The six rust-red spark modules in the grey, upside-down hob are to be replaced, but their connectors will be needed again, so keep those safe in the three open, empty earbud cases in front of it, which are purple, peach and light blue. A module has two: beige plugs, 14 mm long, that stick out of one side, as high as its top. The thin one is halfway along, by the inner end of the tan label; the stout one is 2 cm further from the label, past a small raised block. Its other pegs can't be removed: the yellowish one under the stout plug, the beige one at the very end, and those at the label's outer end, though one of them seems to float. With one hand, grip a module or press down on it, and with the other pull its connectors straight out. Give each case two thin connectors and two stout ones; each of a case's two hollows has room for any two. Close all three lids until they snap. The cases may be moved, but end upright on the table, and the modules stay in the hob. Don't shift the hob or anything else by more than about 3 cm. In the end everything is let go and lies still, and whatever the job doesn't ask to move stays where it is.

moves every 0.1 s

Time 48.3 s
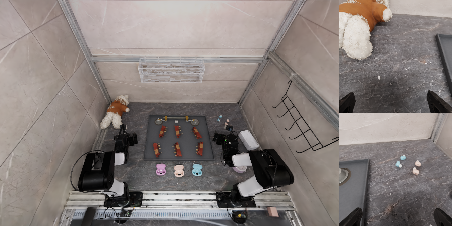C550 R594702377516535592599499483094 L428707375488547587599500514094

R496492501499497500500 L503488501499501499500
R492483501499495499500 L506476502498502499500
R479481504497487498500 L523469507495506495500
R467480508497480497500 L541467512493510493500
R446493511494471495495 L564490513486515489495
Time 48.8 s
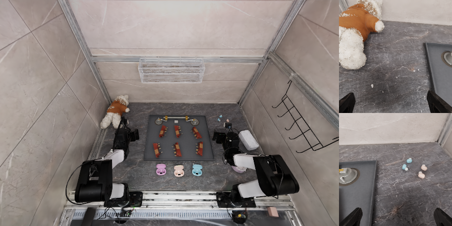C550 R590698377510536593599498490094 L433698378492548587600498510094

R429507511491464494495 L576513510480517487495
R417510511490460493490 L581523509477517485490
R413511512489459493490 L582523510477517485490
R413507511490459493490 L578517511479516485490
R413505510490459493490 L575512511482515486490
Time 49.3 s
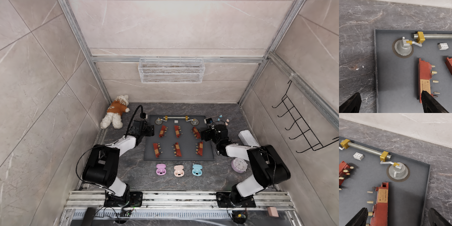C550 R558699385467548581591493541077 L467701386523567571597481486076

R414506507490459493490 L562515508483513487490
R414509505489459492490 L552518504484512489490
R415512503488459492490 L534518500488509492490
R416515501487459492490 L523516498491506494490
R422518498487461492490 L514509496495504496490
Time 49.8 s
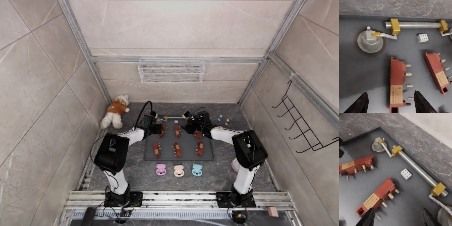C550 R528699392440557556565493576060 L482707388537573557593470479059

R429521494487462492490 L510503498497502497490
R443524490488467493490 L508498500499502497490
R455525488488471494490 L507498501499502498490
R472523485490480495490 L507497501500502498490
R482520485492486496490 L506498501500501498493
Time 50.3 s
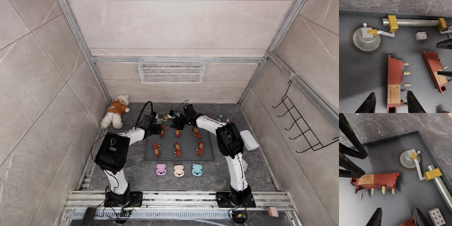C550 R504706396429566525531498595040 L483708388539574555592467478039

R491514485494491498490 L505499500
R493507489496494499490 L504500500
R494503492497496500490 L503500501
R494502494498496501490
R494501494498496501490
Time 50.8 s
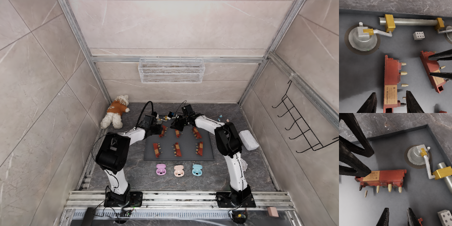C550 R504708394430568520528500596022 L484708387540574554591466478038

R494501494498497501494
R495501495498497500500
R497502496
R498502498
R501502499
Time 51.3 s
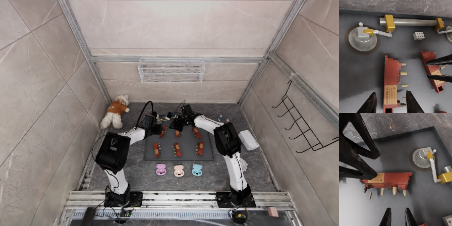C550 R502709392429568517525502597018 L484708387540573555591466478038

hold
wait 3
R498503501501501501500 L500503498
R496506500501501502500 L501507496
R491511499501501503500 L502515492
R488518497500500504500 L502525488
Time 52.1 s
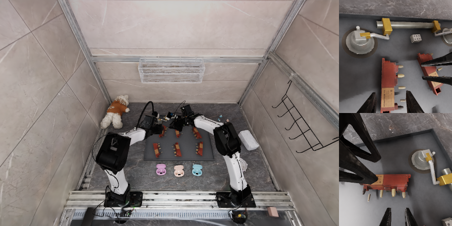C550 R501708393428567518525500597018 L485707388541572556591466477038

R488520496499500503500 L502531488497500501500
R490518497499501503500 L501530492497499502500
R494510499 L501521498
R497504500 L500516499
R498502500 L498512498
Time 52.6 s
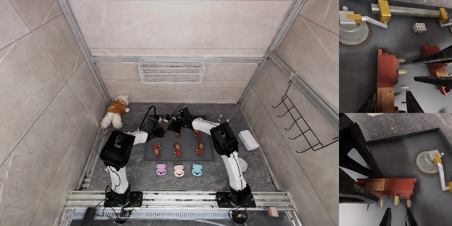C550 R498713393426565518524500597018 L488715386542572554591465476038

R499504498 L496510496
R500504498 L495510494
R500504497 L495510493
R500502498 L494511493498499502500
L494511493498499502500
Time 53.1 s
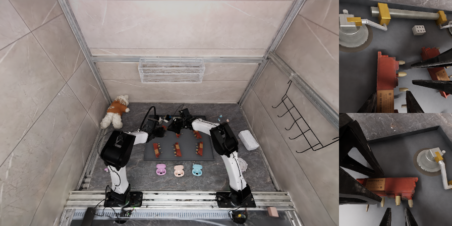C550 R498714392426565518525502597018 L488715387542571556591465476038

L495510493497499502500
L495510493497499502500
L496509493496499502500
L496509493496499502500
L493496491496500502500
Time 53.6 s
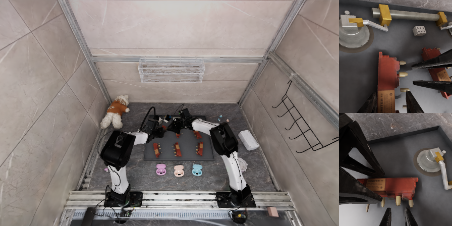C550 R498714392426564518525502597018 L488716387542571556591465476037

L490483490496500502500
L490477492
L493465501503500499500
L496467507507500498500
L497474510507500498500
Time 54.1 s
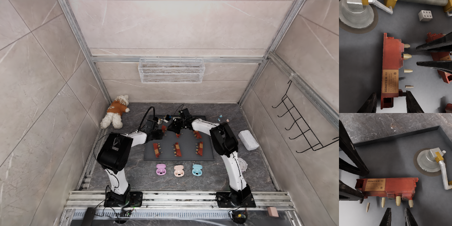C550 R498714392426564518525502597018 L485716381539577550592467479037

L501490513507500498500
L504502514507500498500
L506504516507500498500
L508504516506500498500
L506494516507500497500
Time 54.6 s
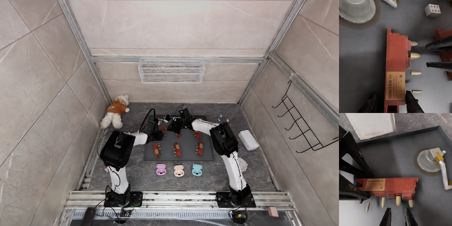C550 R498714392426564518525502597018 L485721382539577550592467480037

L506489515507500497500
L506489513506500497500
L505489512506500497500
L505489511505500498500
L505489511505501498500
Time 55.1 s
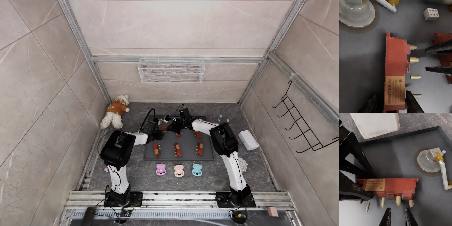C550 R498714392426564518525502597018 L486721383539576551592467479037

L504489510505501498500
L504490509505500498500
L503491508504500498500
L503492506
L502495504
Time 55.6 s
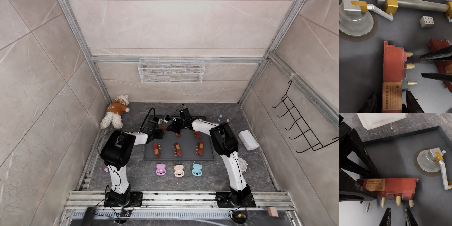C550 R498714392426564518525502597018 L487719385540574554592466478037

L501496502
hold
hold
hold
R496502501 L500500499499500500495
R492505502 L500500499499500500495
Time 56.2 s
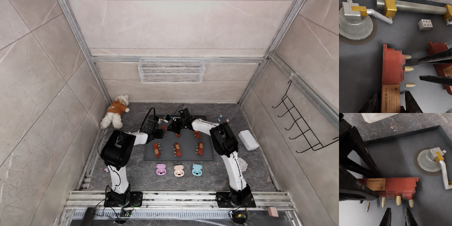C550 R498714392426565518525502597018 L487718385540573555591466478035

R488508503 L500500499499500500490
R486510505 L500501499499500501490
R488510506 L500501499499501501490
R493509507 L500501499500500500490
R496507507 L500501499500500500490
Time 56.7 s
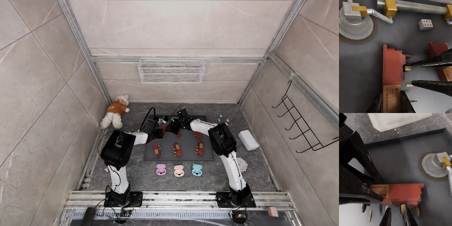C550 R495715391425564517523502597018 L487718385540574555592466478023

R497508507 L500501499500501500495
R497507507 L500501499500500500495
R497507507 L500501499500500500495
R497507506 L500501499500500500505
R498504504
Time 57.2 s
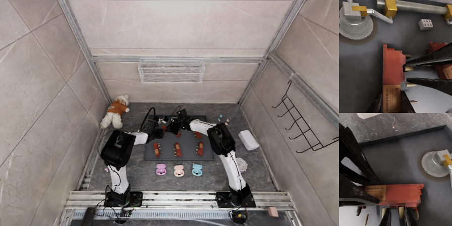C550 R494717392426565517524503597018 L487718385540574555592466478023

R499500504
R499496503
R499496503
R500498501
hold
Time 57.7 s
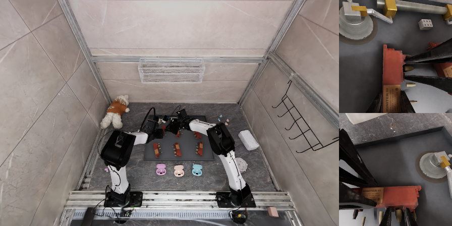C550 R494717393426564518525502597018 L487718385540574555592466478023

hold
hold
R500500499500499500495
R500500499500499500495
R500500499499499500492
R500500499500499500493
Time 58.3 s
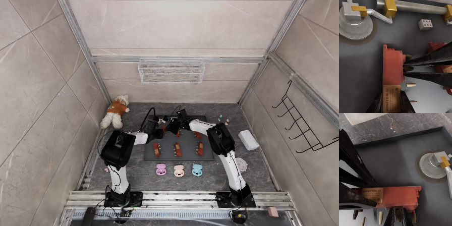C550 R494717393426564518525502597010 L487718385540573555592466478023

R500500499500499500495
R500501499499499500495
R504489498499499500495
R508476497
R515475495499499500505
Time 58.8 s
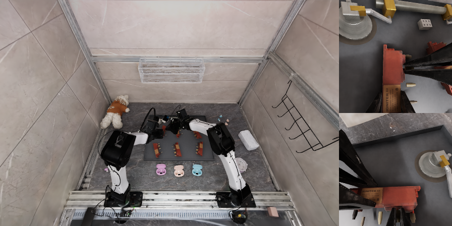C550 R494717393427565518525502597006 L487718385541573555591466478023

R520473493
R524472491
R528471491501498502500 L496500502
R528468492502498503500 L492501503
R529467492502499503500 L488502505500497503500
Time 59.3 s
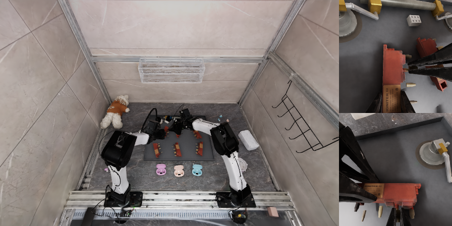C550 R501715391428567516525504597006 L490718384544573553590464475023

R521456482502504502500 L486502505500496504500
R510449472501509501500 L494500503
R498445454500515499500
R488442442500520497500 L503500499
R484450432499525496500 L503500499
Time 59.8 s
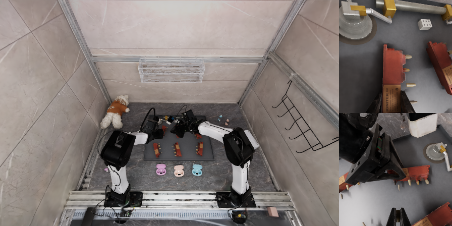C550 R502699374431569523535504594006 L487718385541573555591466478023

R485459431498529496500 L503500499
R492476432497533495500 L503500499
R497491433496536494500 L503500498
R502506433496538493500 L503500499
R505514434496539493500 L502500499
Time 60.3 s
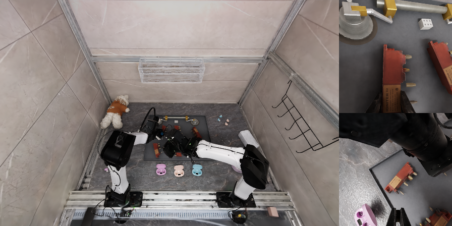C550 R490692340444575536557503582006 L487718385540574554592467478023

R509529442498538494500
R512541451499537495500
R515543467501534496500
R515543478501531496500
R516531492502525497500
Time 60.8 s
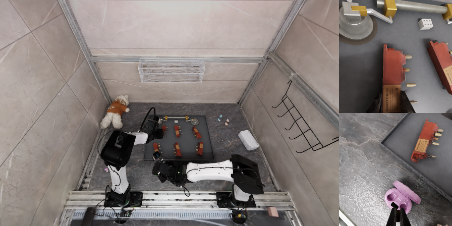C550 R488705318461580546577501563006 L487718385540574554592467478023

R515519500503519499500
R514508507504514500500
R512503509505510500500
R511503507504507499500
R511503506504505498500
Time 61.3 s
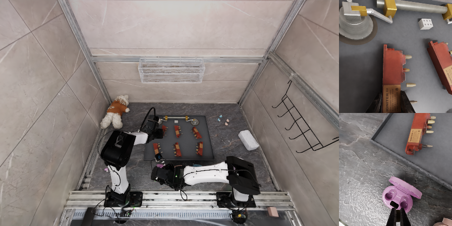C550 R489709316467580550585502552006 L487718385540574554592467478023

R510504505504504498500
R510503505504504497500
R509503504504503497500
R506502503503502498500
R505502502
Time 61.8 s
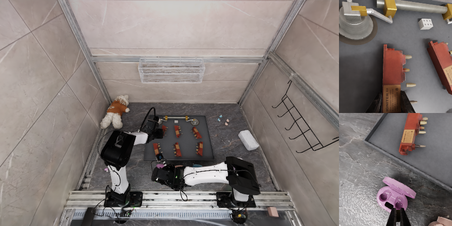C550 R491709317470579554587499550006 L487718385540574554592467478023

R503502501
hold
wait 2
R499505499
R498510499
R497518498
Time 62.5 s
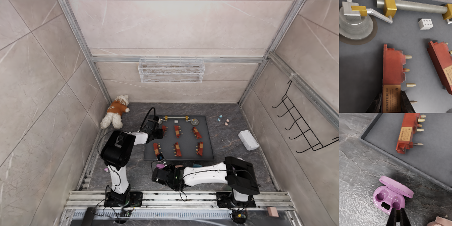C550 R492712318472579555587497549006 L487718385540574554592467478023

R496522498
R495519499
R494513500500500503500
R492505500500500504500
R492500500500500505500
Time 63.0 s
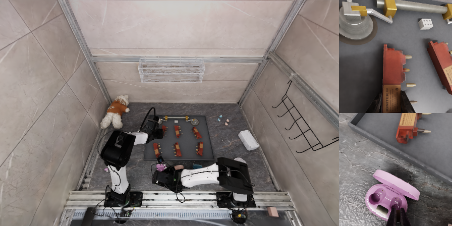C550 R493719317473580554587495550006 L487718385540574554592467478023

R494498500500500504500
R495498500
R496498500
R496498500
R497498500
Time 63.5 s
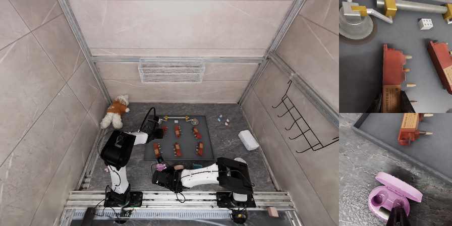C550 R491719317471579555587497549006 L487718385540574554592467478023

R498499500
hold
hold
hold
R500499499499499500514
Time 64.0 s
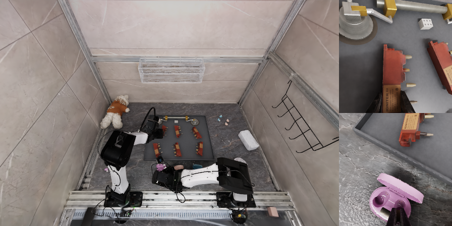C550 R491718317471578555587498549007 L487718385540574554592467478023

R500499499499499500506
R499495499
R498492499500499501500
R495475500500500503500
R492458501500500505500
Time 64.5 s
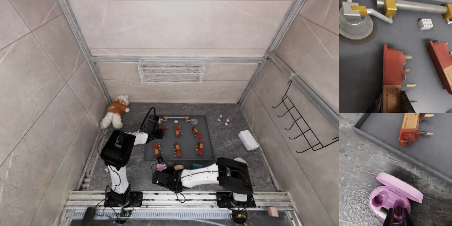C550 R492718317471579554587497549012 L487718385540574554592467478023

R500453510501498505500
R508452520501496505500
R520462538502488503500
R530474556503482500500
R528483568504475500500
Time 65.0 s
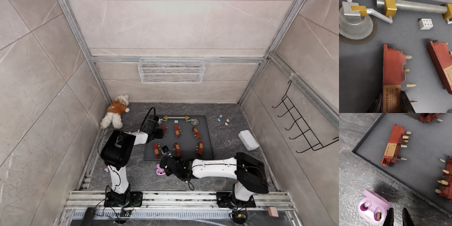C550 R499706330465578553584501554012 L487718385540574554592467478023

R517483570505468503500
R503490570506463507507
R496500569508459509507
R487505568508458510508
R481505569508457510500
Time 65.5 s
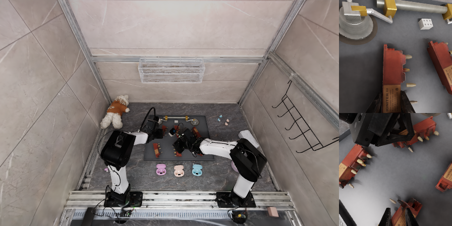C550 R509712362449577539565504576020 L487718385540574554592467478023

R471495565509458512500
R468488561511460513500
R469492543509465511500
R473502528506470508500
R480507511502478505500
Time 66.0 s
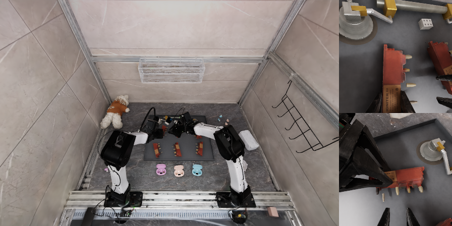C550 R500712385431567526536501593021 L487718385540574554592467478023

R484506503501484504500
R491501498500489503500
R494496499500493503500
R496495500500495503500
R497495500500496503500
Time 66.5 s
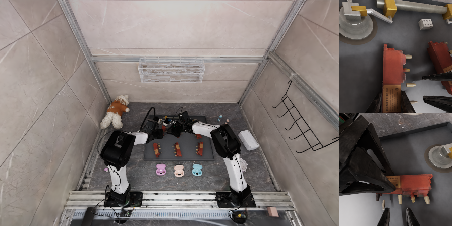C550 R497715386427566519526502596021 L487718385540574554592467478023

R497496500500496502500
R497496501500496502500
R498497501500497502500
hold
hold
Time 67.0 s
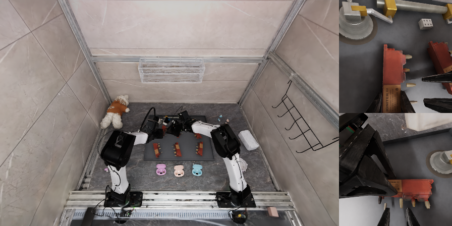C550 R496713386425565517523502597021 L487718385540574554592467478023

R501502501
hold
hold
hold
R500498501
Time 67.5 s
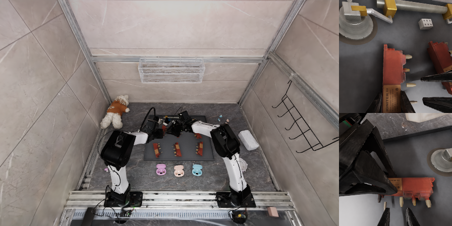C550 R497714386426565516523503597021 L487718385540574554592467478023

R500498501
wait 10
R498501501
R496503502
R492506503
R489510504
R488513503
R490514502
R492511500
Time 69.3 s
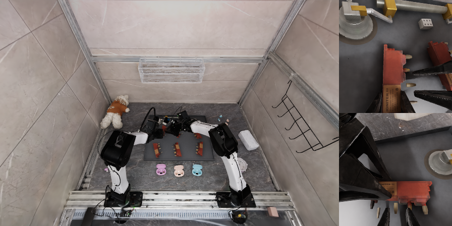C550 R495716388425564517523502597021 L487718385540574554592466478023

R493506499
R493504498
R493504497
R493504497
R493504497
R495504497
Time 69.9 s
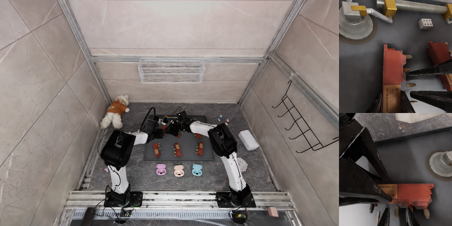C550 R494716388425564517523502597021 L487718385540574554592466478023

R497504498
R500503500
R501502501
hold
hold
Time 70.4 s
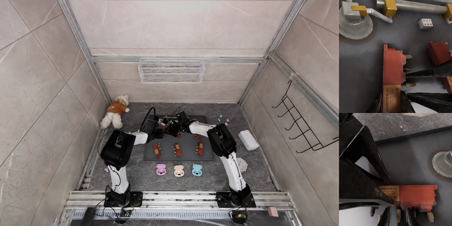C550 R493717388426565517524502597021 L487718385540574554592466478023

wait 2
R501500500500501500495
R501500500500501500495
R500500500500501500490
R501501499500500500492
R501501499500500500493
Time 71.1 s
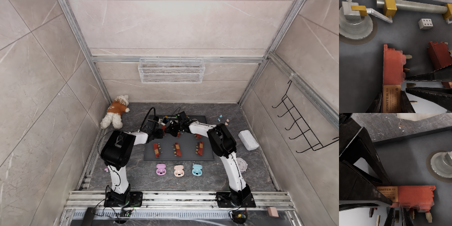C550 R493717388426564517524502597008 L487718385540574554592466478023

R500501499500500500495
R505489498500500500495
R509477497
R517476496
R522474492
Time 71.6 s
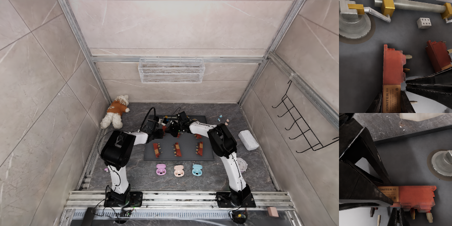C550 R493717387426565517524502597004 L487718385541574554591466477023

R526473491500499500505 L498500501
R528472493 L494500504501498501500
R528469493502498501500 L490501506502496502500
R529468491502498502500 L487501507502495503500
R522463476501503500500 L488501506502495503500
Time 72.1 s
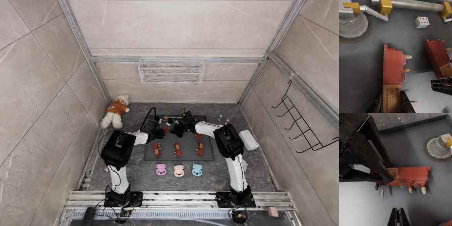C550 R504714384428567518527504596004 L487718385541574554591466478023

R510462460500506497500 L498500501
R499461439499513494500 L504500498
R489459427498519492500 L505500497
R487465421497526492500 L505500497
R490471425496531492500 L505500497
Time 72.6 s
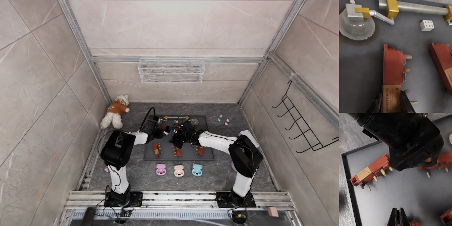C550 R500702356437574525540503592004 L486718386539573555592467479023

R494483429495536492500 L503500498
R497492431494539492500 L503500498
R497509436496540494500 L503500497
R498522440498540495500 L503500498
R501525457501539497500 L502500498
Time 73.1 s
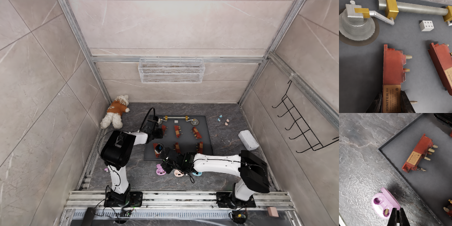C550 R491703323454580539568503574004 L486718386539573556592467479023

R502526471503536497500 L502500498
R504519490504529498500 L502500498
R503507502505522501500 L502500498
R503496509505516503500 L502500498
R503492509505510502500 L502500498
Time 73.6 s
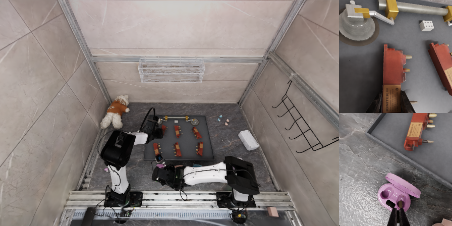C550 R491712316468581550584500554004 L486718386540573556592467479023

R502492508504506501500 L502500498
R501493506503504500500 L502501498
R501493505503503499500 L501501498
R501493505503502499500
R501495504503501499500
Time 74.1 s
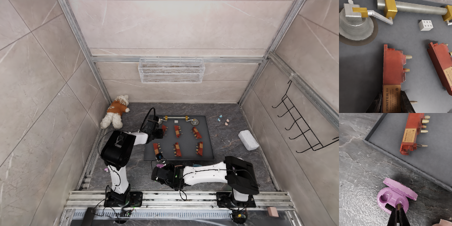C550 R490710318469579553587500550004 L487718386540573555592467478023

R503498502
R502499501
hold
hold
hold
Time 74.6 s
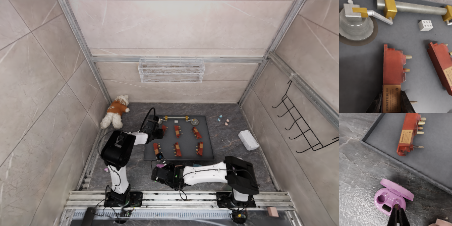C550 R491710318471579554587498549004 L487718386540573555592467478023

hold
R499504499
R498509499
R498517498
R498525498
R500526498
R502524498
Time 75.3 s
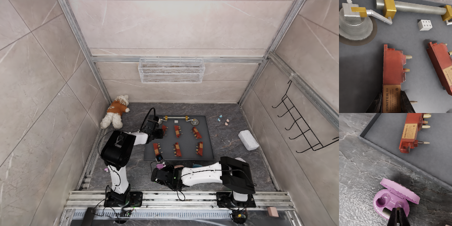C550 R490715318471579554587498550004 L487718385540573555591466478023

R501515499
R500509499
R501507499
R502508499
R503508499
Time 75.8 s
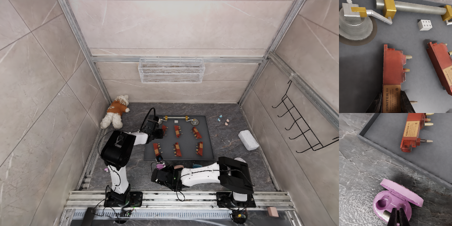C550 R490717318470578554587499550004 L487718385540573555591466478023

R503507499
R502505499
R501502499
hold
hold
